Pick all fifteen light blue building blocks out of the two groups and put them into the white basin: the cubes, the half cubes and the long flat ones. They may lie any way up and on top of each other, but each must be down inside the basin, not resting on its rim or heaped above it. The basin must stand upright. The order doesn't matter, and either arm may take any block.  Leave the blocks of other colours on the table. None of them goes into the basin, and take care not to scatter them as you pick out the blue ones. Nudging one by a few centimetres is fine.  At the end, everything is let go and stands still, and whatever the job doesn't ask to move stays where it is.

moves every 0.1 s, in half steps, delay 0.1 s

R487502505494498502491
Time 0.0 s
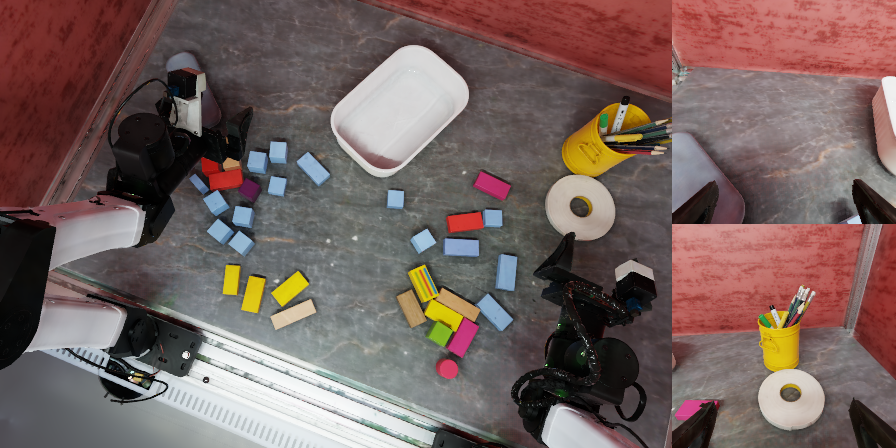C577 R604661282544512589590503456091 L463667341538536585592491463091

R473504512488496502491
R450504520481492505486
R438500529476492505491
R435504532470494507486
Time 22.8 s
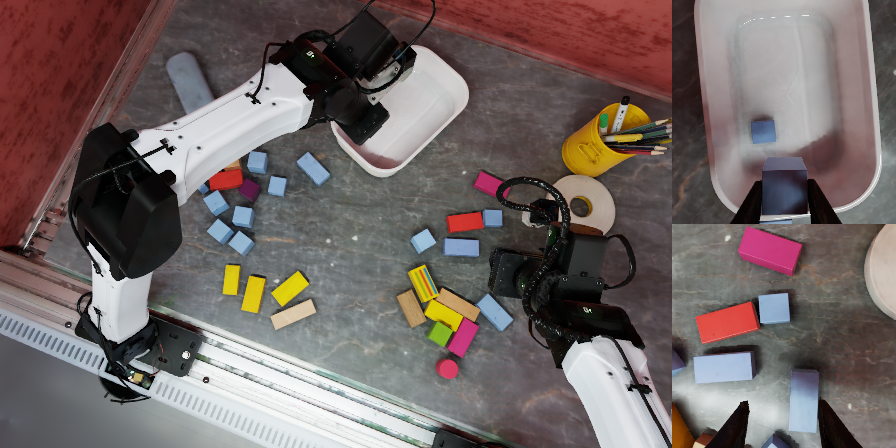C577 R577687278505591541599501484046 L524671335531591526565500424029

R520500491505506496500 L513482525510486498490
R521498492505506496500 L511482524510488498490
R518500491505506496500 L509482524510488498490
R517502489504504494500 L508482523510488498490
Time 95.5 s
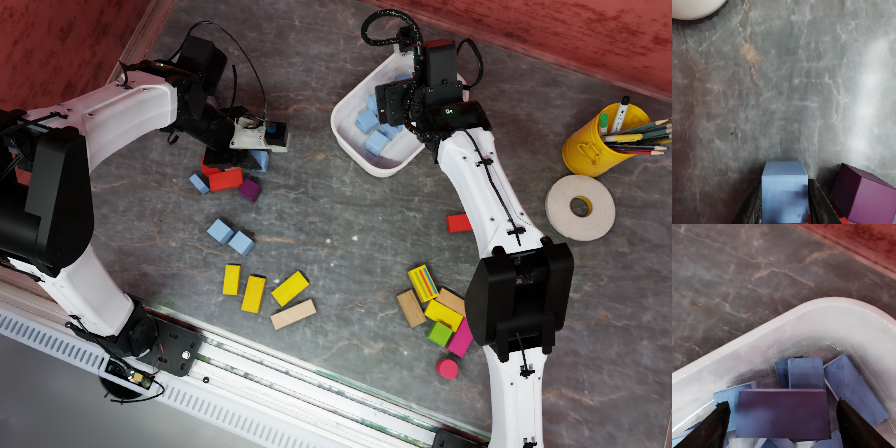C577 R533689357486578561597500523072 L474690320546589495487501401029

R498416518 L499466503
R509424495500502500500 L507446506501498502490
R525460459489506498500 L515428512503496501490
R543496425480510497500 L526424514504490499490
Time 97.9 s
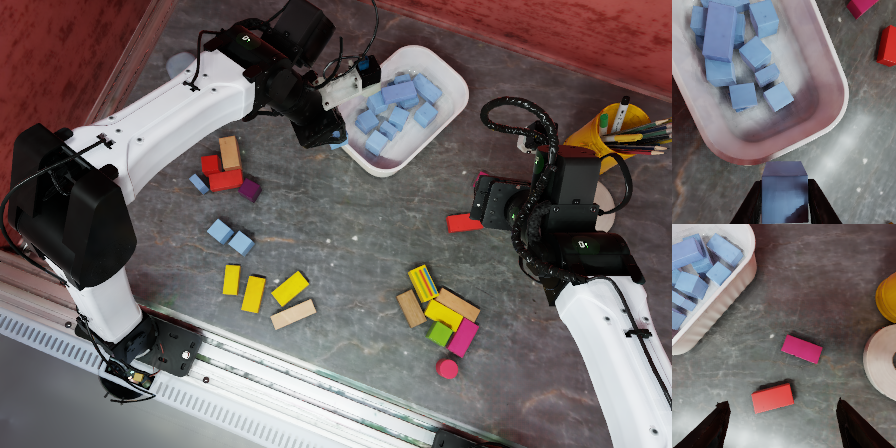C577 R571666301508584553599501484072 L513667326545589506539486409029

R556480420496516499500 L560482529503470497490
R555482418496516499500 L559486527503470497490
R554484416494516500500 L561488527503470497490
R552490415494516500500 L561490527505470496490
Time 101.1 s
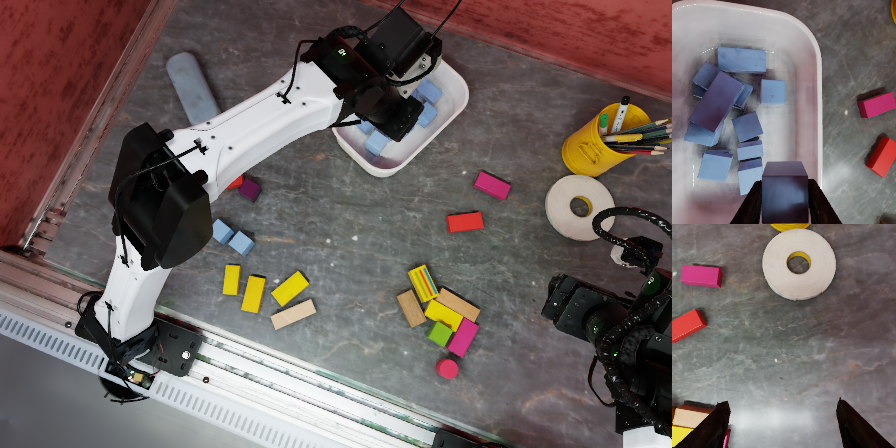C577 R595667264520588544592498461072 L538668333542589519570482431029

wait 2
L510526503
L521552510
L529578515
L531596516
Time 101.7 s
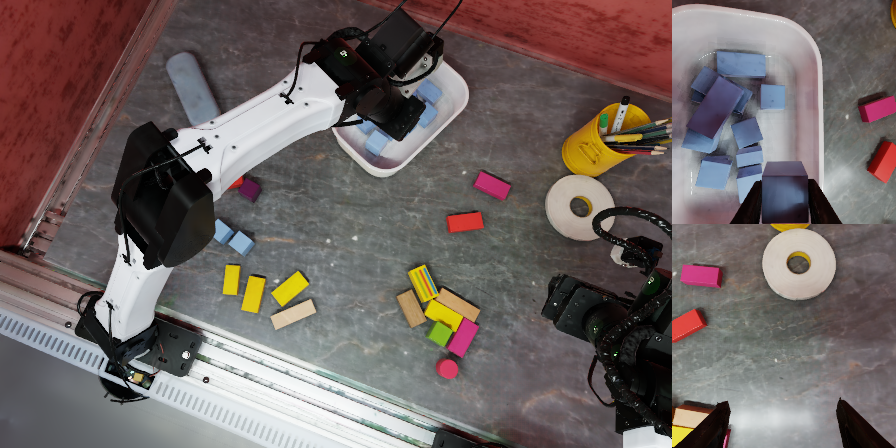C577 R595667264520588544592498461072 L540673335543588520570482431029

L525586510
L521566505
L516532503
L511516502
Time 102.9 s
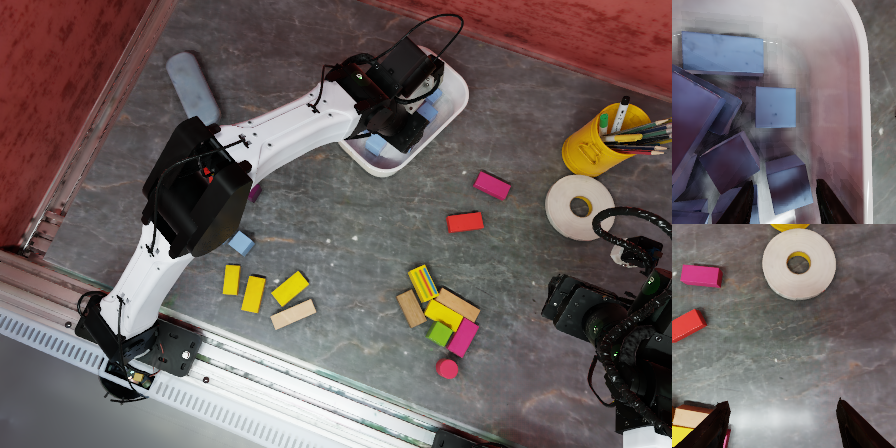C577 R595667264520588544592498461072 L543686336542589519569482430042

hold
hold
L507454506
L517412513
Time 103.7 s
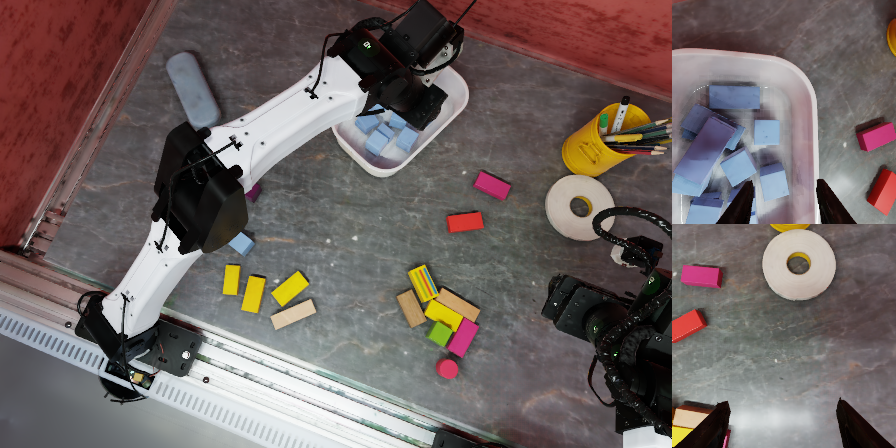C577 R595667264520587544592498461072 L547667340545586522569482430042

L420486440497536510500
L426454442506544498500
L433426456514548486500
L438420463519550482500
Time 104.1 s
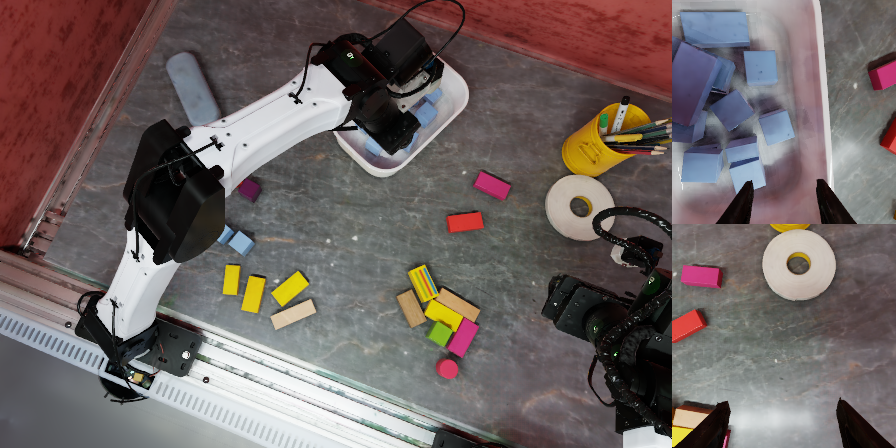C577 R595667264520587544592498461072 L533674327537592509558484420042

L442432464518552480500
L444448457515554484500
L440460454513554484505
L440462452514554486505
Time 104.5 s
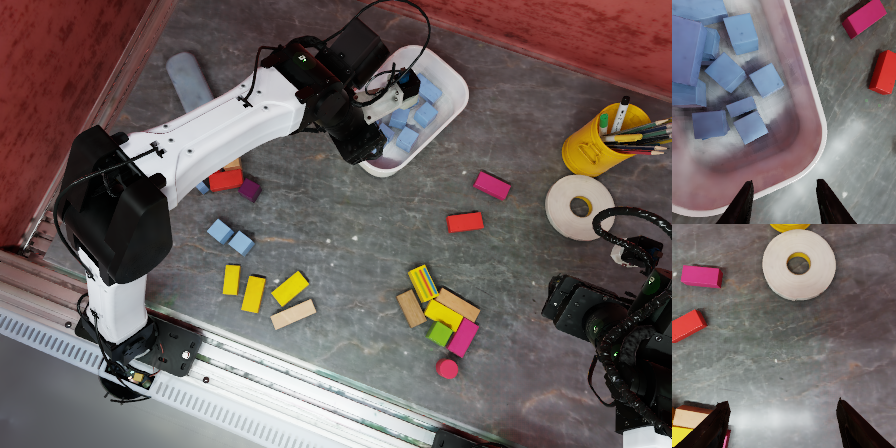C577 R595667264520587544592498461072 L522671319541591503539486409044

L436462449515554484500
L436462449515554484500
L436466447513554484500
L436470447513554484500
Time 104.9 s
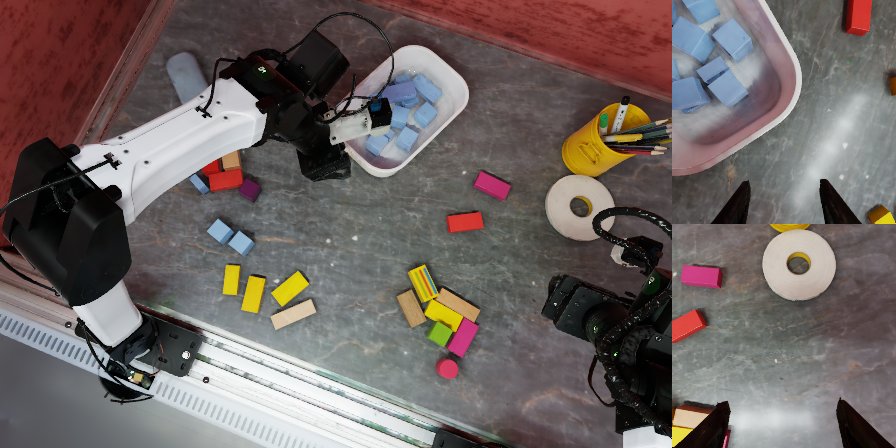C577 R595667264520587544592498461072 L510670311543590497517489402046

L433476444510554488500
L430480438509554488500
L430484438509554488500
L429486434509554488500
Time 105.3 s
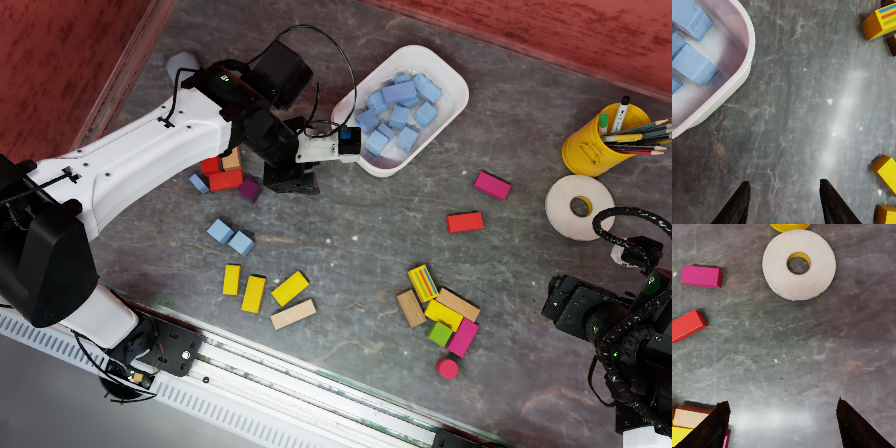C577 R595667264520587544592498461072 L498671303542590490494492401046

L427488435509554488500
L429490434507554489500
L429494434507552489500
L428502433505552490500
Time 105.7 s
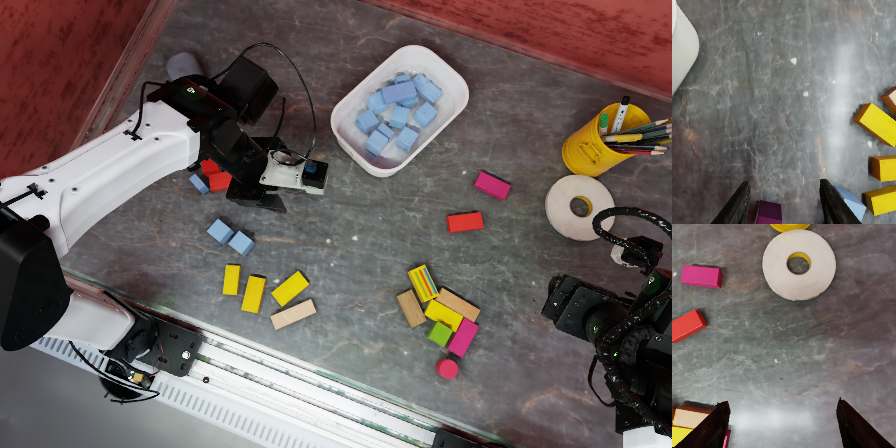C577 R595667264520587544592498461072 L485674295540590484471496405046

L448496445504540488500
L453502447504538488500
L456506450504534488500
L454510449502532489500
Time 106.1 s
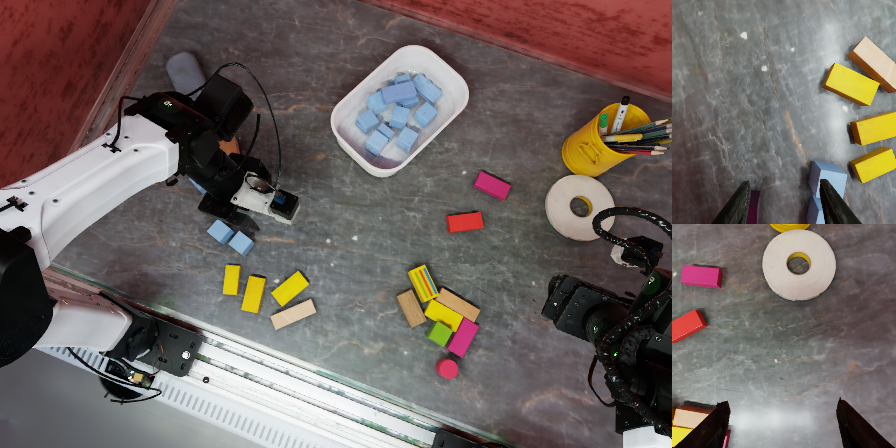C577 R595667264520587544592498461072 L476677288537590478454498411046

L467500461500524489500
L476500468500520489500
L481504473501516491500
L481508473501512491500
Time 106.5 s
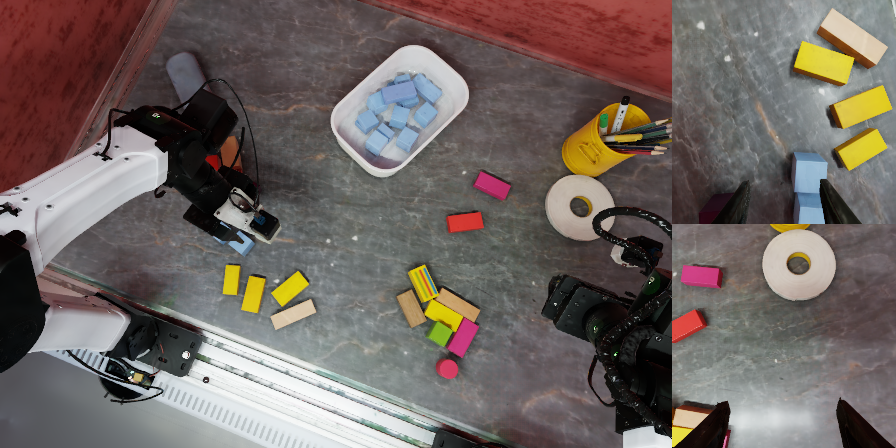C577 R595667264520587544592498461072 L470681284535590475445498416046

L485506478501510491500
L490502484503508490500
L491498486504508492500
L491500486502506493500
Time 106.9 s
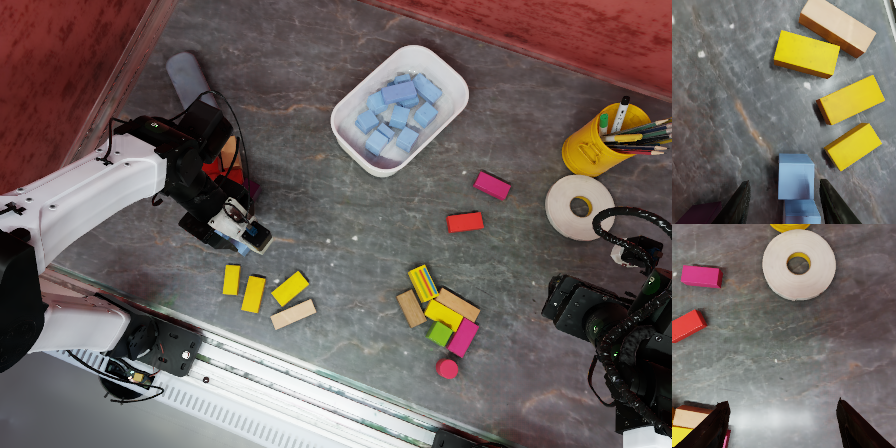C577 R595667264520587544592498461072 L468684282535590473442499419046

L491500486502506493500
L489500487502504493500
L491496488502504493500
L494492489500502494500
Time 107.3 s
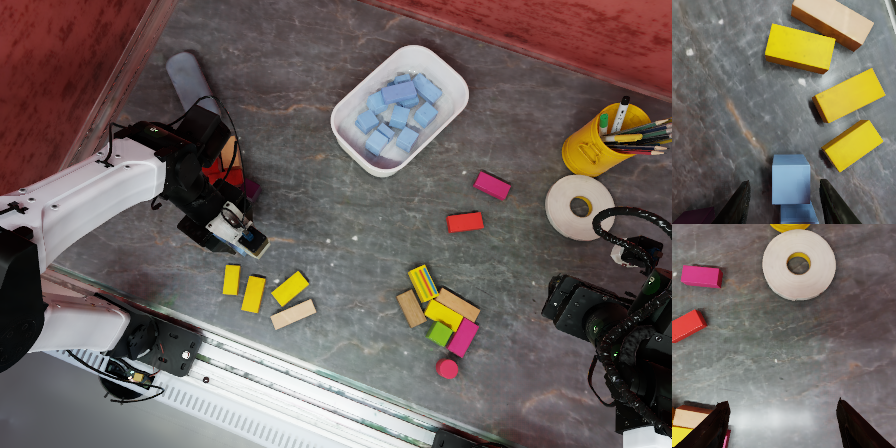C577 R595667264520587544592498461072 L467686281535590473440500420046

L497488491
L497488491
L496488489
L496488489
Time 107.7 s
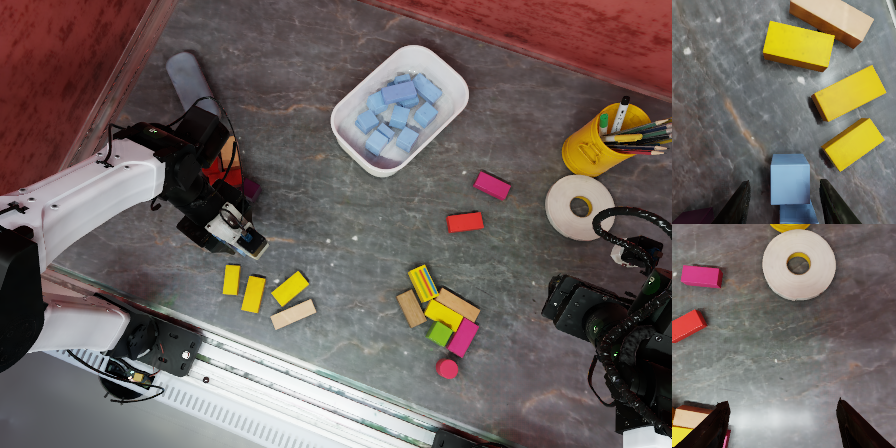C577 R595667264520587544592498461072 L467686281535590474440500420046

L498488488
L500490489
L502494489
L501496491
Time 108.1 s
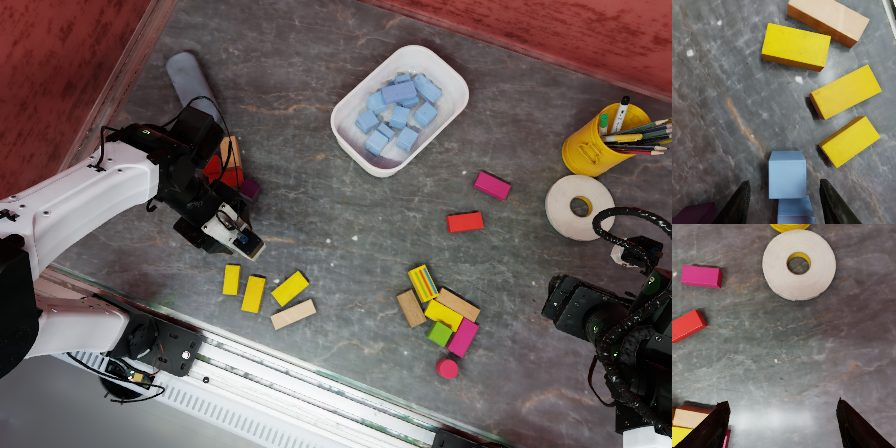C577 R595667264520587544592498461072 L466685280537589474439502421046

L502498495
hold
hold
hold
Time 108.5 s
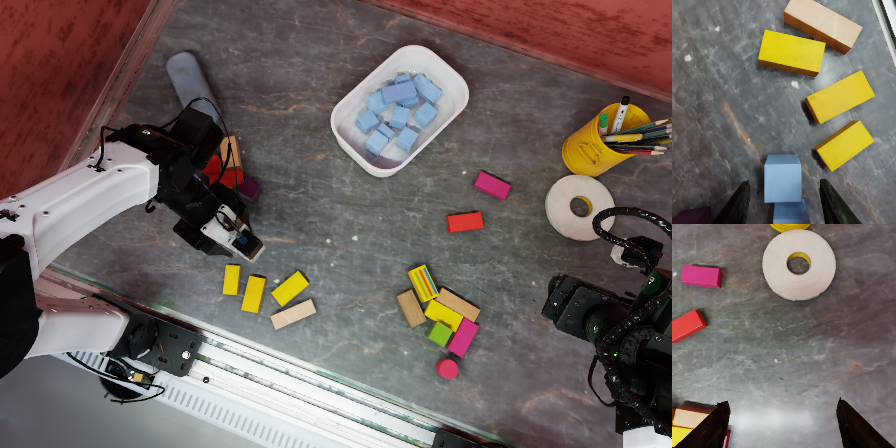C577 R595667264520587544592498461072 L466684279537589473440501420046

hold
L501522502
L501544502
L503548501
L505540507
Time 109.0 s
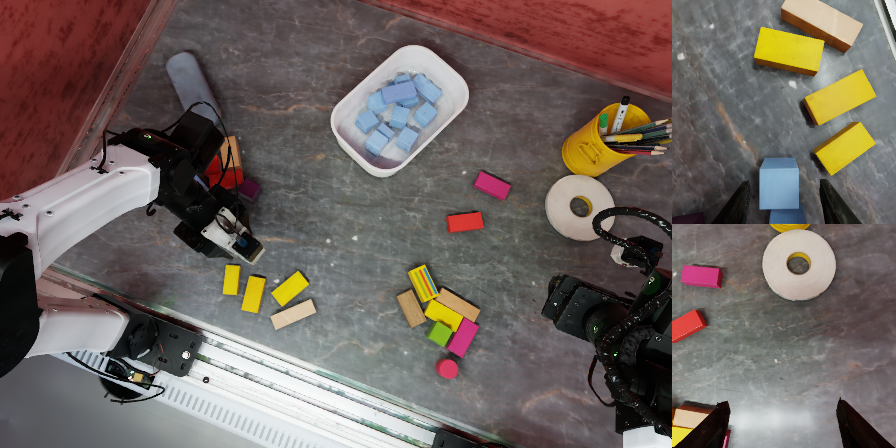C577 R595667264520587544592498461072 L466688278537588472440500420046

L507524512
L507514512
L505512507
L501512504
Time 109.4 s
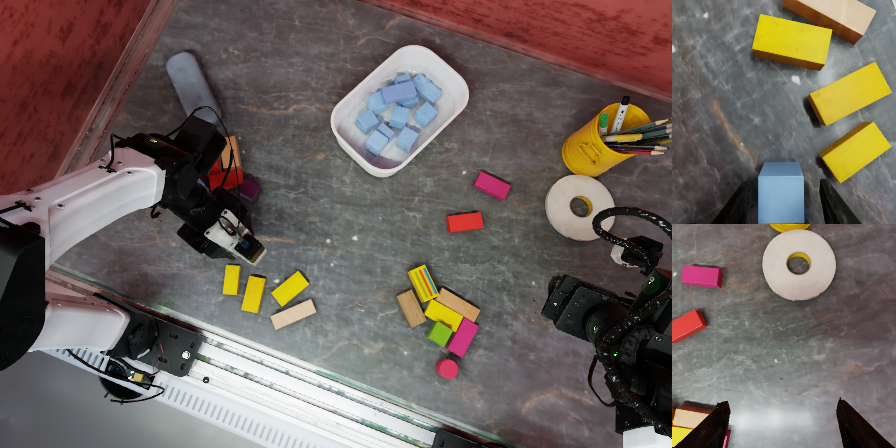C577 R595667264520587544592498461072 L466690279538589473440502420046

L501512502
L501512502
L501510502501500502473
L501506502501500502473
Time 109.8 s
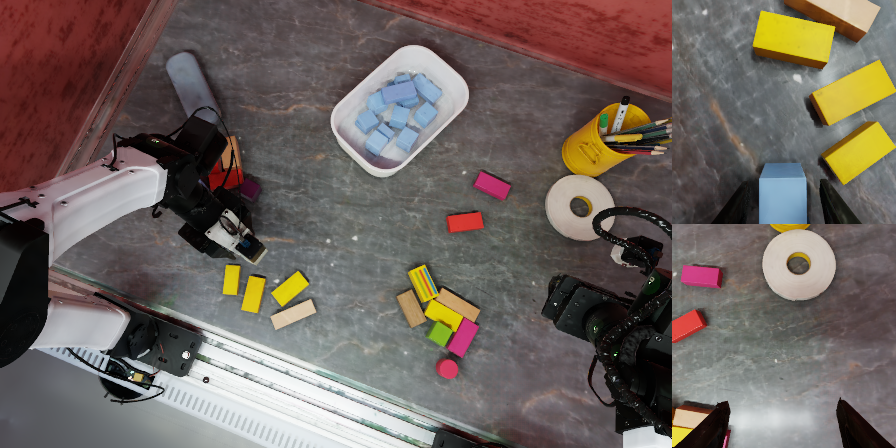C577 R595667264520587544592498461072 L466691279538589473440501420034

L501502502501500502485
L498502501501500502490
L498502501501500502490
L498502501501500502490
L501480502
L504460505501498502490
L521446522500490500490
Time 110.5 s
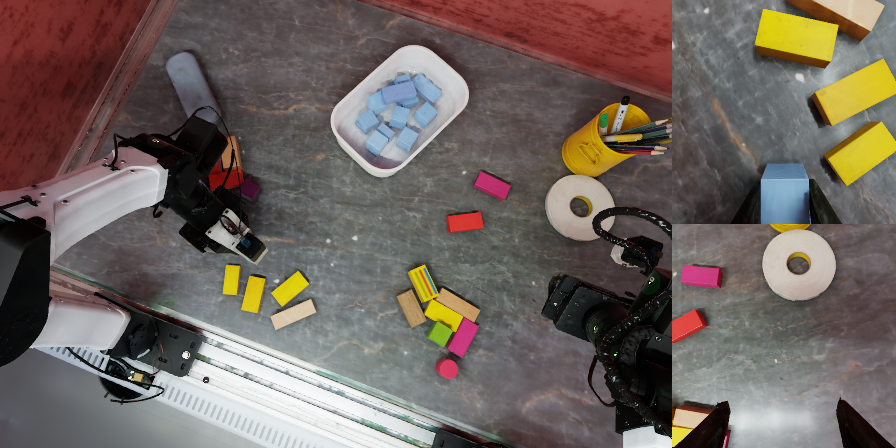C577 R595667264520587544592498461072 L467690280538589473440501420029

L540436539502482495490
L553438551504474492490
L561446550500470489490
L565452551500468487490
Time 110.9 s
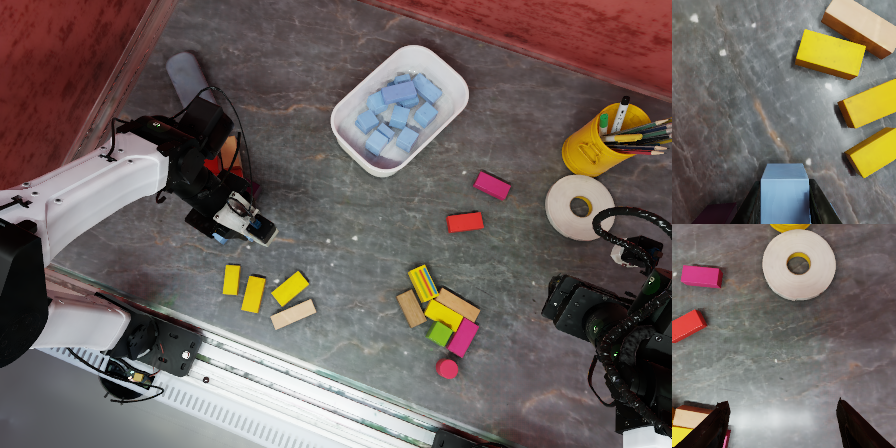C577 R595667264520587544592498461072 L473683287541589479449503414029

L571456555500466487490
L573460560499464485490
L577460565501464485490
L579458569503464484490
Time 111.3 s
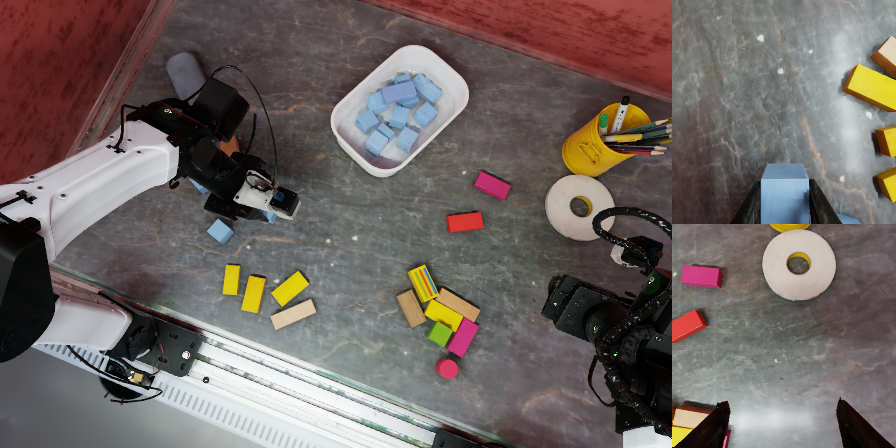C577 R595667264520587544592498461072 L481679294546588484461504408029

L579458571503464484490
L579456571504464482490
L580458573504464482490
L580458573504464482490
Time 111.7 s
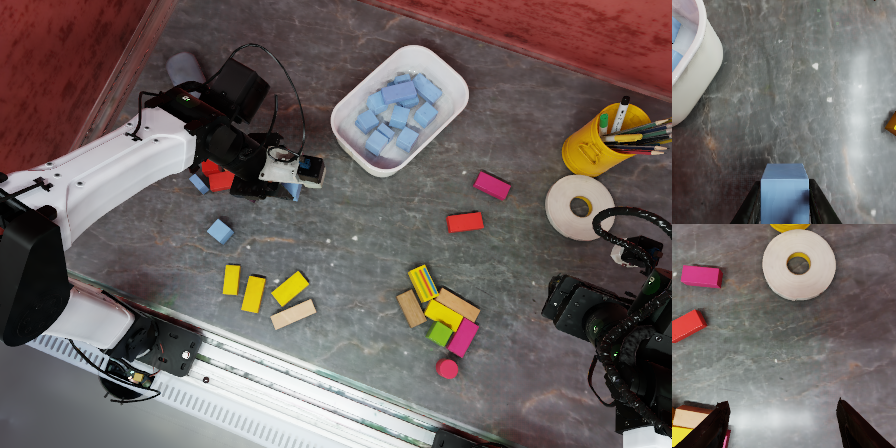C577 R595667264520587544592498461072 L493676304552585493481504402029

L581456575506464483490
L579456577507462485490
L578456580509462484490
L578458584510462486490
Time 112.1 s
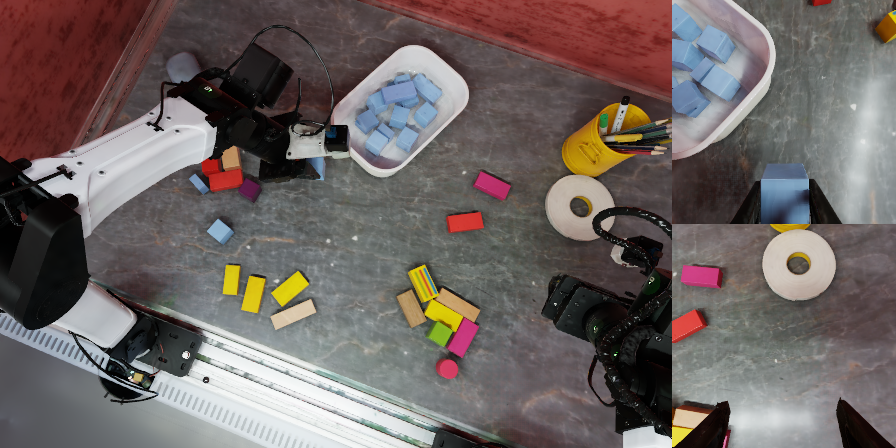C577 R595667264520587544592498461072 L504673313556583502498504400029

L576458585510460486490
L577458587512460485490
L577456587512460485490
L577458587513460484490
